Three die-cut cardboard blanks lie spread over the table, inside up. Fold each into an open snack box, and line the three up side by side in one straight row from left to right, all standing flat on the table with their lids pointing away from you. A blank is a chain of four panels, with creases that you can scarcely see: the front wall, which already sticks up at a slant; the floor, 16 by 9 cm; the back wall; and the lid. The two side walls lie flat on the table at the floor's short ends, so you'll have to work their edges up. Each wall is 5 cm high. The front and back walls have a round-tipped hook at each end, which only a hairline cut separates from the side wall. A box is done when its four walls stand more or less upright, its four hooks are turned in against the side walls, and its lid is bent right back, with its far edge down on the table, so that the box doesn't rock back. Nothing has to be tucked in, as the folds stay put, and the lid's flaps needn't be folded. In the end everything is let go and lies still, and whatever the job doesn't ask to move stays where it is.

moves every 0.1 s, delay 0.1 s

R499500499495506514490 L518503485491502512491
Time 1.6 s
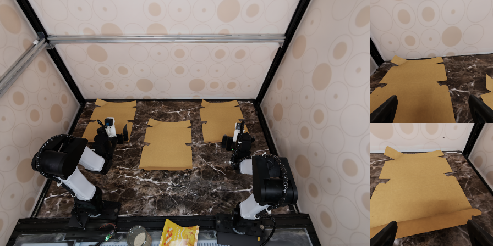C551 R566705391513546588599495489094 L413694399496518598600506503094

R498501498489513527490 L535507471483505524491
R497499499484522541485 L552509455475510535487
R495496498481529548489 L550520448468510544492
R494503492475537553485 L549534442461513553488
R494511485470542556490 L547541436457516559491
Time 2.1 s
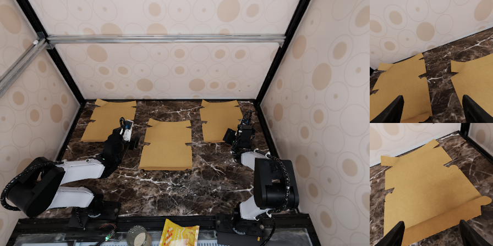C551 R564703393510561579591527468072 L436690388507534594593531481076

R494516481467547554486 L546541429457523561487
R494522477465549550491 L546537424458529560491
R493523474465548543495 L541533424461533555491
R493519474466547537500 L534529428464534548495
R495513477475534525500 L526525435467534539500
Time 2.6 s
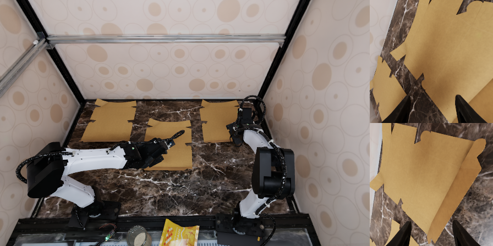C551 R561702394500586552535548420056 L467698364506576565545556430057

R497510479482522515500 L527519440468535533500
R498508480488512508500 L512512458477524522500
R499504487492507504500 L500506473486515514500
R500502493495504502500 L488503486492507509500
R501501495496502501500 L489501492495503507500
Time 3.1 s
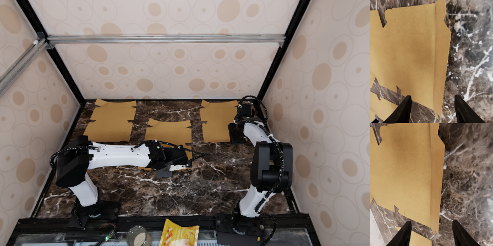C551 R559704389496593537508537408056 L478703349499592540503540408056

R501500497 L492499495497502504500
R501501498 L494498497498501503500
L496498498
L498497500
L500497501
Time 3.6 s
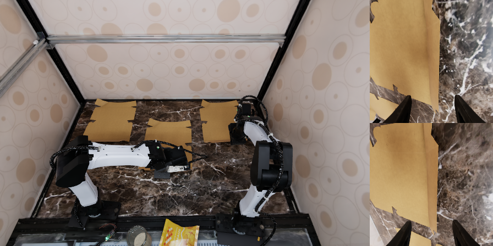C551 R560704388496594534506535406056 L476703347496593537499537407056

L501498501
L501498501
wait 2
R499516509501499500500 L503515507501497500500
R499533516501498500500 L506531513501495500500
R499542518501498500494 L505544516500495500493
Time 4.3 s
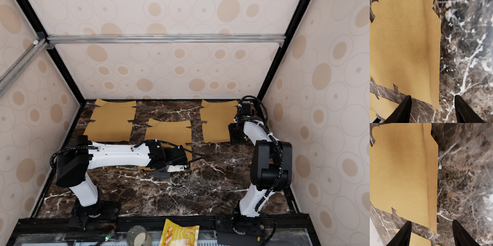C551 R560706389496594534506534406056 L476704348495593536500536407056

R498543516502498500494 L502550515500496500493
R498527512503498500477 L500537511501498500476
R498515512503498500480 L503523509501500498480
R498507505503498499472 L505514502501501498472
R498506497502498499481 L502513495501501499481
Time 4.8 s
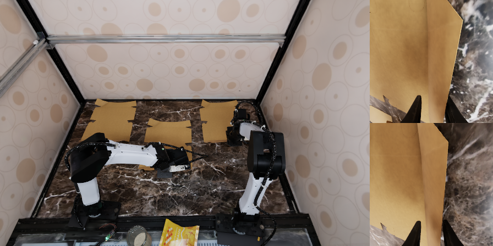C551 R560719394495594533506533406026 L477716353493593536504536407026

R498499503499498499478 L499507501497500501478
R498493509495498499487 L497500510494500502488
R498495508482499498500 L498500509480501501500
R499505498467500498500 L496505504469502502500
R498504482472500498500 L503505485474506503500
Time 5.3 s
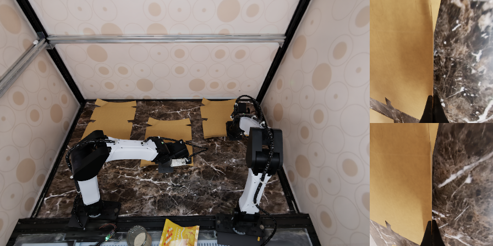C551 R560715402495595530507531405001 L478713358496595530507530405001

R496502461479501498500 L510505462482510503500
R496502437484502498499 L514508442489514504499
R497497437491503498499 L519509439492514503499
R499495427494504499499 L511509461495508502499
R501495424497505499499 L502510481497502502499
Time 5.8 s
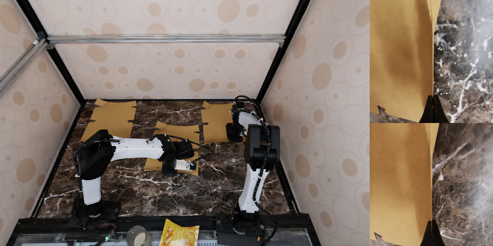C551 R560717390496599512506512401001 L484713347497599515493515401001

R503494421499507498499 L497509493498499502517
R504494420501508498499 L496509497498498502517
R505494425503508498499 L496500497498498503524
R506496428503508498499 L496492497498498503513
R505498439502507498499 L496482497498498502518
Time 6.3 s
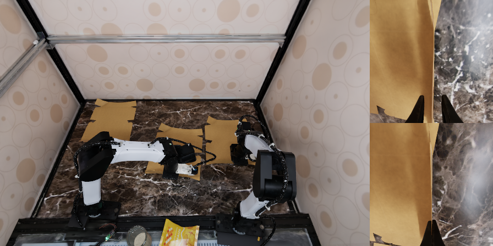C551 R560716358496599509499509400001 L485713344497599514491514401026

R504500446501505498499 L496475497498498502512
R503503456499504498499 L472478507500498502509
R502505460497503498499 L450481518502497501500
R502507472496502499499 L428487529504497501500
R501507480496501499499 L420492533505499502500
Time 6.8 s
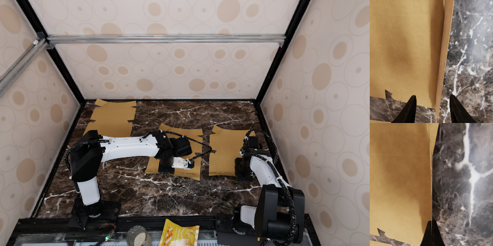C551 R562715342497599514492514401001 L477705348497599514496514401043

R501506486497500499517 L418498537507501502506
R500505488497500499517 L417501540508503501506
R500496489498500499524 L414503544509504500505
R501487490498500499513 L413502547510506500500
R501477491498500498519 L416502547510507500500
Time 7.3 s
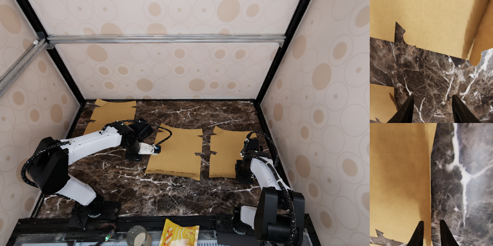C551 R562715339497599512491512401026 L439703363494598520506520402050

R501469493499500498512 L419503546510509500500
R483473504496483497520 L427504543509511500500
R465479512493467496514 L433504541509512500500
R447489523491449495520 L441505539508512499500
R441496528490441495514 L446504540508511499500
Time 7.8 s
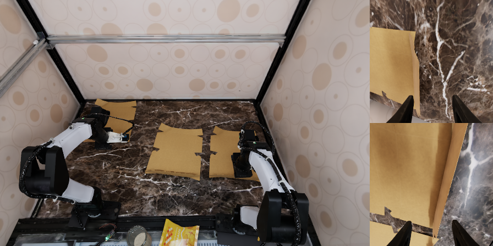C551 R554705344496599511511511401058 L402703379492595529510530405051

R438500533491433495521 L468500532508510499500
R435500537493428496514 L490499521506510499500
R435501537494426499518 L507500511504509498500
R436502534494427501512 L509502507502507498500
R442513528493431502506 L508502506502504498500
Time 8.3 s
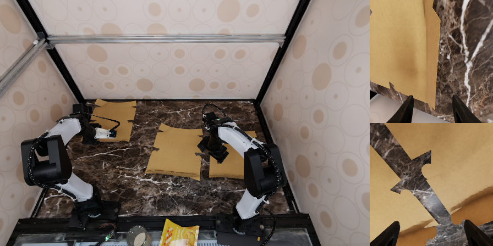C551 R527705360496600499582503443090 L389703386494594534504535406051

R447523523493435503500 L507502506501503498500
R467536507494454502500 L506502505501502498500
R485543496495471501500 L503502503
R496529491497485501500
R498517494499492501500
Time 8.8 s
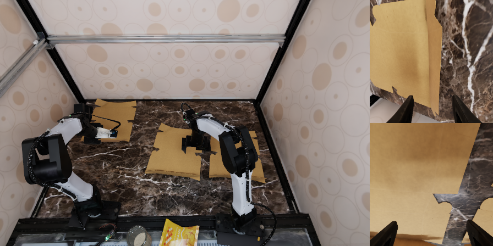C551 R514716368497600491600503499093 L391704388497593536502536407051

R496507496500495501500
R497505494499496501500
R499505492498497500500
R499505492498497500500
R499504492498497500500
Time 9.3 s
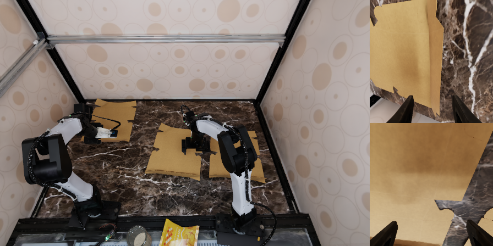C551 R514718368497600492600503503093 L391704388497593536502536407051

R498502495
R498500497
hold
hold
hold
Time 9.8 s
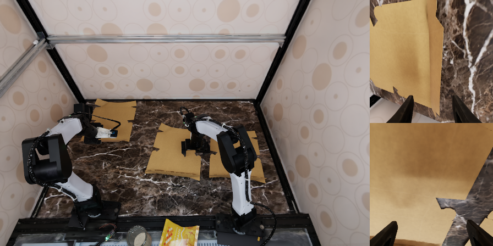C551 R514719367497599490600504506093 L391704388497593536502536407051

hold
R500502497500502500500 L496513504500499500500
R500505494500504500500 L493526509500497500500
R499507495500504500500 L494536511
R498507499502504500500 L496541510
R497505504503503501500 L497526506
R498506504502503501500 L497512505502498501500
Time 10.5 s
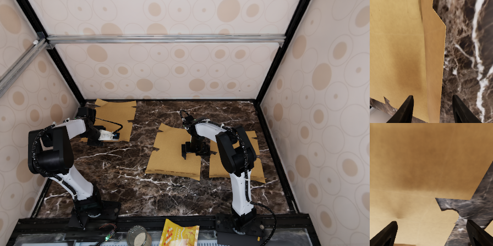C551 R514722364498599489600503505093 L390715391497594534502534406051

R499506504502503500500 L497502503503498501500
R499507504501503500500 L498501501
R500509502 L498502498
R500509502 L498503497
R501509501 L499503496
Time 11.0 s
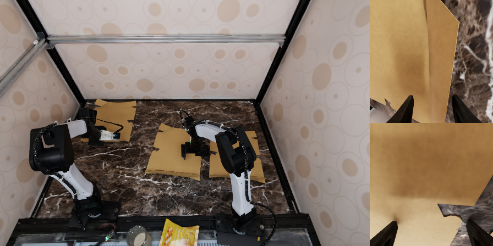C551 R513723365497600491600504504093 L390716393497593536502536407051

R501509501 L499502497
R501509501 L499500498
R501509501
R501509501
R501509501
